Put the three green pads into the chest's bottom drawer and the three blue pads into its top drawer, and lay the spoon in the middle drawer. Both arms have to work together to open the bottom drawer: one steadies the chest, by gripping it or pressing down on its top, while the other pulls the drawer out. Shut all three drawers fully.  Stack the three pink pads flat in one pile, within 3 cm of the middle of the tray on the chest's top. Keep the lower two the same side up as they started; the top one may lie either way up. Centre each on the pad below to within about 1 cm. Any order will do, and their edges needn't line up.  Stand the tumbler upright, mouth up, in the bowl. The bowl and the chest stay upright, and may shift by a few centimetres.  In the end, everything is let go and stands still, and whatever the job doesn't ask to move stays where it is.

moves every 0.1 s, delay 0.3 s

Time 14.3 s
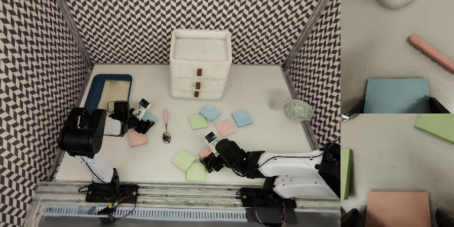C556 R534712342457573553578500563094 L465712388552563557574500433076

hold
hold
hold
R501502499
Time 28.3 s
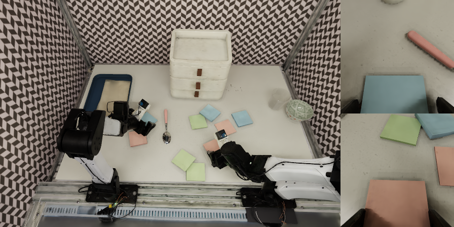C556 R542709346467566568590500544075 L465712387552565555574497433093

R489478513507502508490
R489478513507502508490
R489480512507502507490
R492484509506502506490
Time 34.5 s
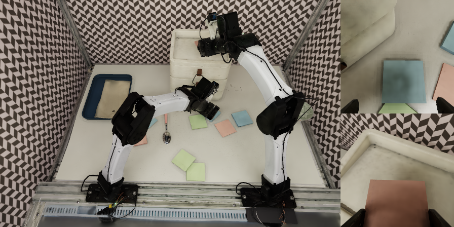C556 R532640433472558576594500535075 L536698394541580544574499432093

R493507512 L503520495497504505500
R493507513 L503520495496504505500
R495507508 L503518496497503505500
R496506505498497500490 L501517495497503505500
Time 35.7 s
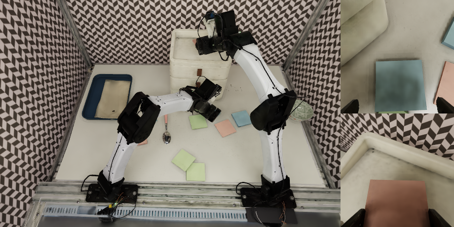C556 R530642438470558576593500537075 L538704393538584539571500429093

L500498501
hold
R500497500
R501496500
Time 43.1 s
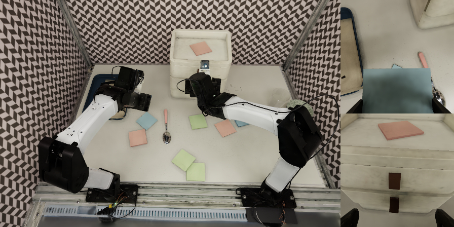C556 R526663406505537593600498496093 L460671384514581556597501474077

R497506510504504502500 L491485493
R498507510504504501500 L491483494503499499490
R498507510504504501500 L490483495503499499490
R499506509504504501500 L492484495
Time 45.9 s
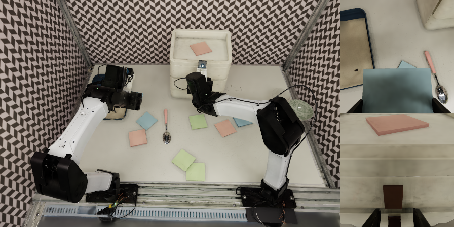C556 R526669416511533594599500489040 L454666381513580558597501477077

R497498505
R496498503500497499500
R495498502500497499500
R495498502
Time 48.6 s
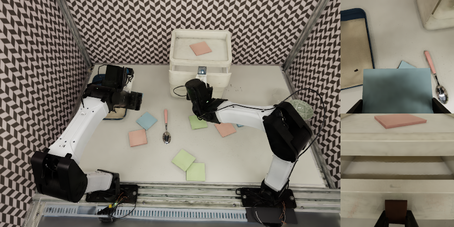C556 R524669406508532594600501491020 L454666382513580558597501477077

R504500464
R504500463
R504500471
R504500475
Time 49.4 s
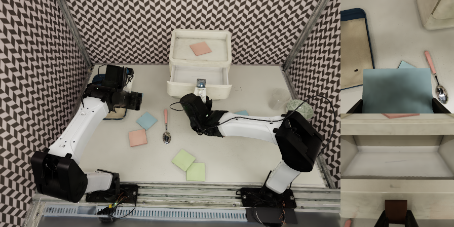C556 R522669389509532594600501490020 L454666382513580558597501477077

R504499482
R504499482
R503499482
R504499484
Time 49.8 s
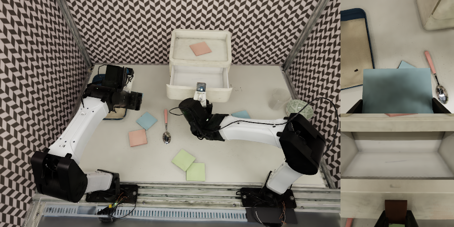C556 R522669385509532594600501491020 L454666382513580558597501477077

R504499487
R504499490
R504499491
R505499491
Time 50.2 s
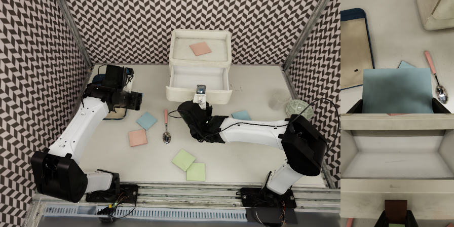C556 R521669383509532594600501490020 L454666382513580558597501477077

R504499491
R505499493
R504499496
R504499498
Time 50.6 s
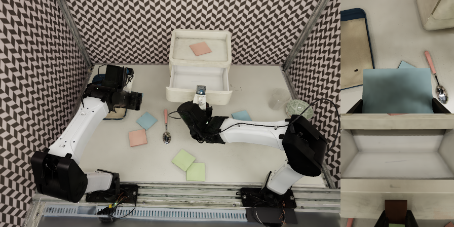C556 R521669382509532594600501491020 L454666382513580558597501477077

R503499499
R503499500
R503499501
R503499501
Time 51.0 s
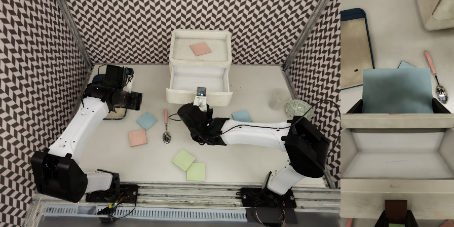C556 R522669381508532594600501491020 L454666382513580558597501477077

R503499501
R503499501
R503499501
R502499501
R502499501
R502499501
R502499501
R502499500
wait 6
R501499500500500499540
R501499500500500499540
R499499501500500501540
R493502502500499506537
R491505502499498507531
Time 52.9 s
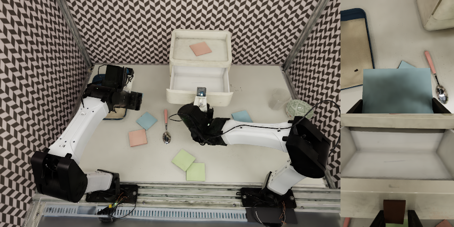C556 R524668380511532594599494490057 L454666382513580558597501477077

R491505502499498507514
R491504502499498507500
R492505501499498506500
R493505501499499504500
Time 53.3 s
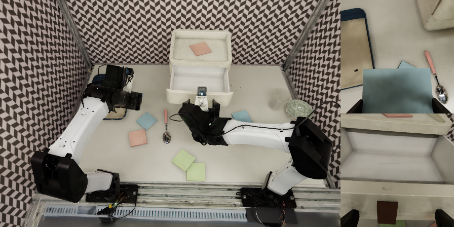C556 R524667380512531594599494490093 L454666382513580558597501477077

R499504487495499500500 L504492500499499500490
R504503474491499496500 L507485500498498500490
R509500468490495497500 L516474504
R512496465490490500500 L524466508500498499490
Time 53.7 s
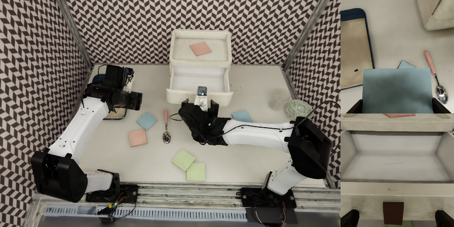C556 R523668380509532594600499491093 L454666382513581558597501477077

R514494476493492501500 L518475505
R523505477491491499500 L517480504500497499490
R529516477489489496500 L517483504499496500490
R531520477488489495500 L519481506500497500490
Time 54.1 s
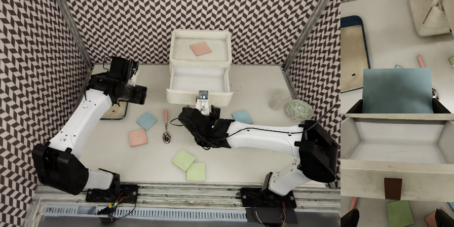C556 R523668373504540592600500496093 L460659384515580558597499476077

R535517480489488495500 L523479510
R536517484488488496500 L523481510501497500490
R537520484489488494500 L523483509
R537521486488487494500 L525485509501497500490
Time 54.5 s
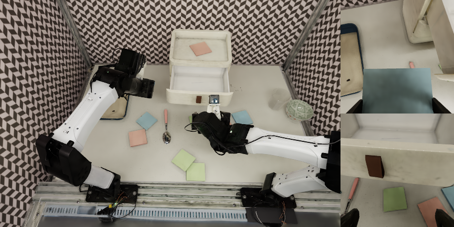C556 R532670366493548587600503506093 L468653387516579559597498476077

R536522487488486494500 L526486510501497500490
R533522489488487494500 L524487509501497500490
R532523492489486494500 L526489510501497500490
R531524495489486494500 L527491509500497500490
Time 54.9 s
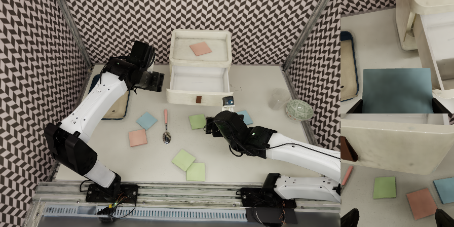C556 R543674363488556582599505512093 L477649391517578560597498475077

R530524496489487494500 L525491508501497500490
R527523499490487495500 L525493507500497501490
R525522503490487495500 L524495506500497501490
R527523506490489495500 L526494507501497501490
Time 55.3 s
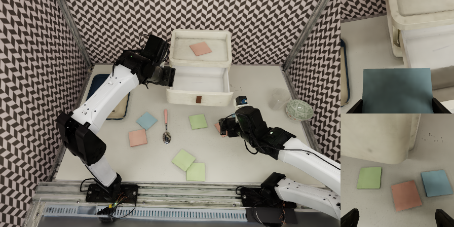C556 R556679364486564576599505515093 L488646394518577561597497475077

R524526510488489494500 L527497507501497501490
R521526514488489494500 L527498507500497501490
R519522518489489494500 L527498507500497501490
R514516525491490495500 L527499507501497502490
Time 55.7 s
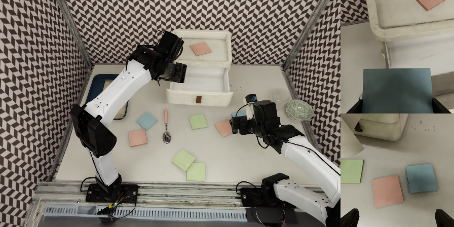C556 R570686368487573567599503516093 L499645397519577561597496475077

R509512527492490496500 L525501506501497502490
R505511526493491496500 L521502505500496502490
R504508520495493497500 L515502504500496502490
R502507515496494497500 L511503503500496502490
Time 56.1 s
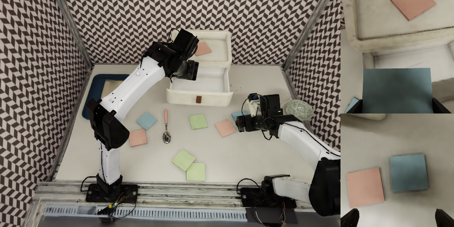C556 R577696374488584553598502520093 L510645400520576562597495474077

R500507512497494498500 L509504501500497502490
R499506510497495498500 L508504500500498502490
R499505508497496498500 L507503501500498502490
R499503508498496498500 L506503501500498502490
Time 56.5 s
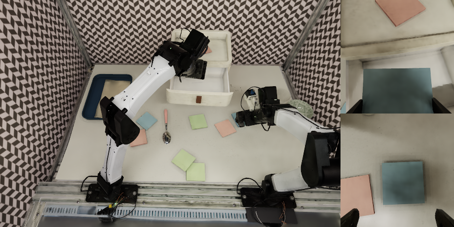C556 R579700380488588547597501523093 L516646402520576562597495476077

R500503507498496498500 L506502501501498502490
R500504506497496498500 L505503500501498503490
R500505505497497498500 L506503500501498502490
R500503504497497498500 L504502500
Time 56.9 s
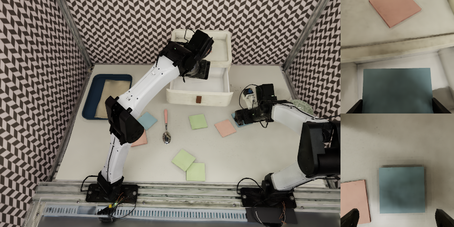C556 R579702383489589544597501524093 L519647402520576562597495476077

R501501501498497499500 L502501500
R501499499499497499500 L500500500
R501499497499497499500
R500499497499497499500
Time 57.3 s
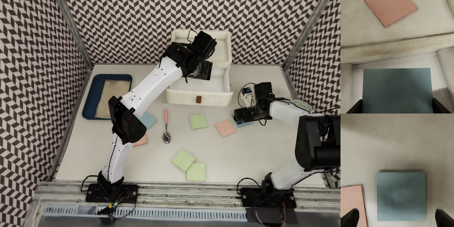C556 R579704385489590542597501524093 L520648403519576563597495476077

R500499497499497499500
R500499497
R500499498
L498501499
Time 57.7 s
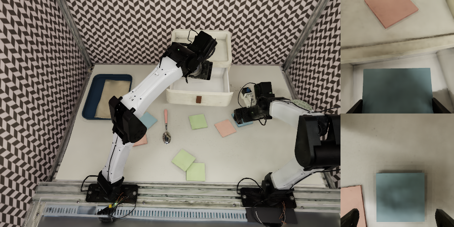C556 R579704385489590542597500526093 L521648403519575563597495477077

hold
hold
hold
hold
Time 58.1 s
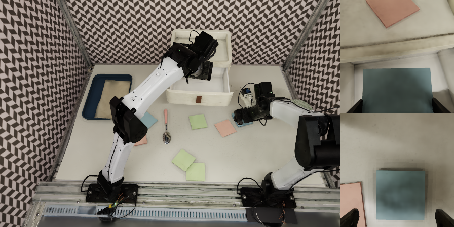C556 R579704384489591541596500527093 L520648403517575564597497478077

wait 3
R501506506501501500500 L501515503496501501490
R503514512502502500500 L503529506493501501490
R502519512 L504540508491501501490
R502522509 L506546508490501501490
R501519504499501500500 L505539509492501500490
R501518500 L505528509495500498490
R501519497 L505520508497500497490
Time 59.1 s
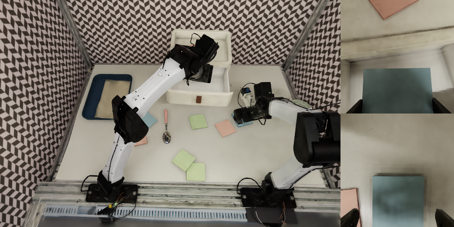C556 R579707387489590542596500527093 L521654403516579560597498477077

R500519496 L505517508497500497490
R500519495 L504516508497500497490
R500517494 L503516508497500498490
R500515494 L502516507497500498490
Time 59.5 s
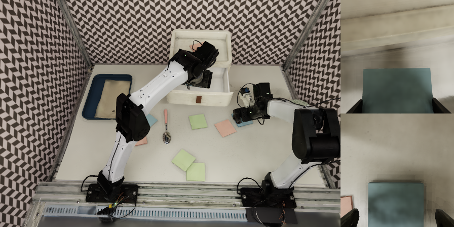C556 R579709389489589543596499527093 L522663403514582555597499477077

R500514494497501500500 L502516506497500498490
R500514493497501500500 L502516505497500499490
R500514493497501500500 L502515506497500499490
R500512493497501500500 L502512506
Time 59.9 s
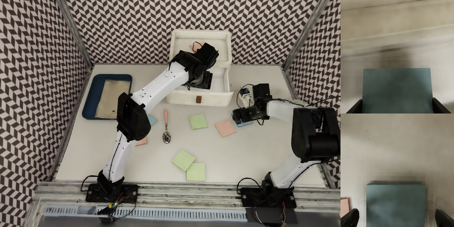C556 R579710389489589544596499527093 L522666404514583554597499477077

R500506497 L501509505
L501506505
L500504505
L500504505
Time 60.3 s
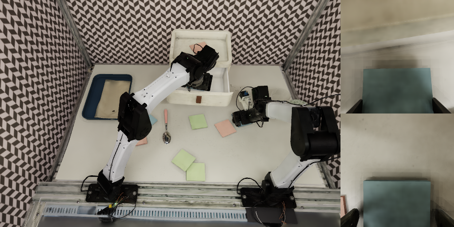C556 R579713387489591541597500526093 L522669404513584552597499477077

L500504505
L500504504
L501504502
L502504500
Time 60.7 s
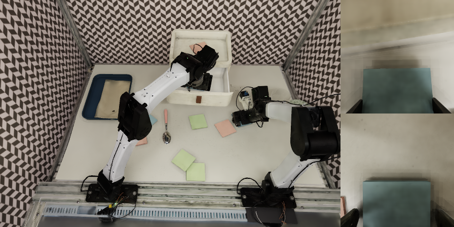C556 R579713388489590541597500526093 L522669405514584552597498477077

L502503499
L501502499
hold
hold
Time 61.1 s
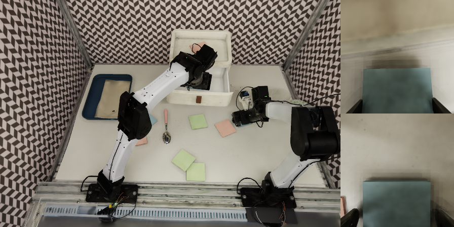C556 R579713388489590541597500526093 L523670406515584552597497477077

hold
hold
R500500499499500500460 L500499499501500500514
R500500499500500500460 L500499499500500500509
R500500499500500500460 L500498500501500500508
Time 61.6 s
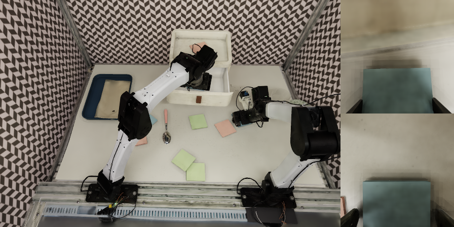C556 R579713388489590541597500526093 L523670406515585551597497477077

R500500499500500500460 L500495500
R500500499500500500460 L500495500
L499495500
R501492493497500500490 L495484497502499500500
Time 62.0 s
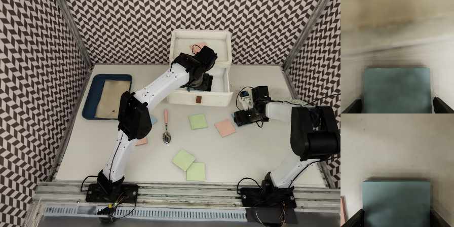C556 R579713388489590541597500525075 L523671406514585551597497477086

R501483487494501499490 L491473494504499501500
R501467479495502500490 L490462492505499501500
R501453475498503500490 L489450490507499500500
R500440471502505500490 L491443487507502498500
R499437468504506500490 L491443483507504497500
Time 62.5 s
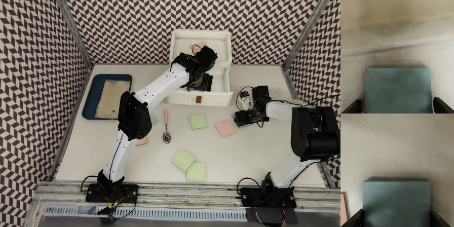C556 R580712384489593536597502525075 L522670406513585551597499478086

R497444467503506500490 L486451478505506498500
R496452468502505500490 L482459475504508499500
R497460471501505499490 L480467474502509499500
R496460473501505499490 L476477471501510500500
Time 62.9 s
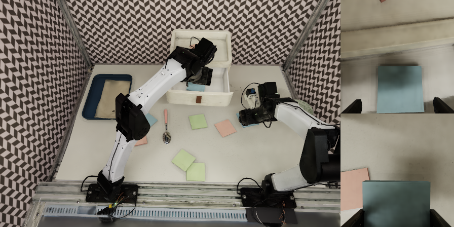C556 R579694375491591541598501520075 L520657404517581557597496477086

R495457474502505499490 L474483470501511500500
R495457477503506499490 L472487472501510500500
R494455480504506499490 L471486475502510498500
R493454482505507498490 L471488477503510497500
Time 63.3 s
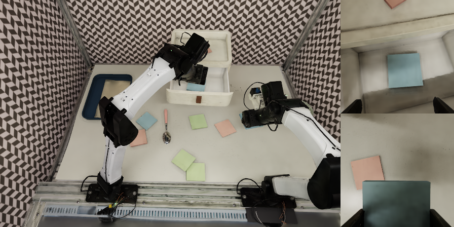C556 R578683366493591542599500516075 L512650395520581556595497470086

R493455484505507498490 L472493478502511498500
R489455490506507499490 L473498481503511498500
R486455496506507500490 L475502484503511498500
R483455500507507500490 L474507484503512499500
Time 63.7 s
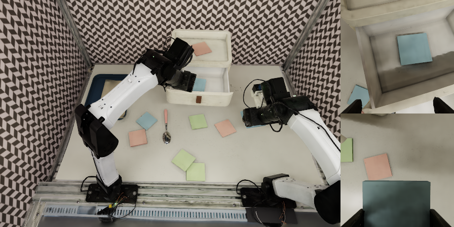C556 R574672362495589545599499514075 L502649388523581554594497465086

R479460508506506500490 L476510488503512499500
R477465514506506500490 L478513491504511498500
R476468518506505501490 L479515493504511498500
R484476514505505501490 L489508496504510498500
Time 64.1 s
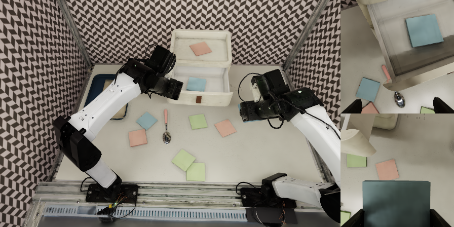C556 R566657361496586550599499511075 L490653382526581552591497458086

R483478517505504501490 L489510499504510498500
R480478521505504501490 L488514500504510498500
R472476528506503501490 L481524498503510499500
R480481521505503501490 L488514499503509499500
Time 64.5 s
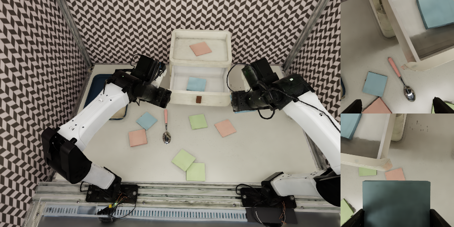C556 R559651366497585552600499508075 L483659380529581551588498453086

R481484522505503501490 L491514501504510499500
R480484524505504500490 L491517504505511498500
R473482530505503501490 L485526503503510499500
R471486534505503500490 L484530503503511500500
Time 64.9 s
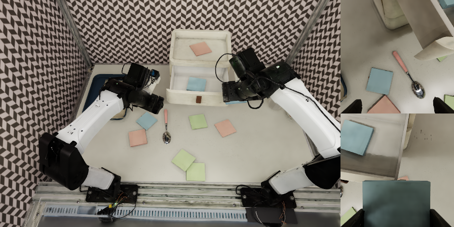C556 R552648373497585553600499507075 L476668380530582548586498450086

R473490534504504500490 L487528505504512499500
R474490532504504500490 L489528506504512499500
R473492532504504500490 L490530507504512499500
R473494531504504500490 L492531509504512499500
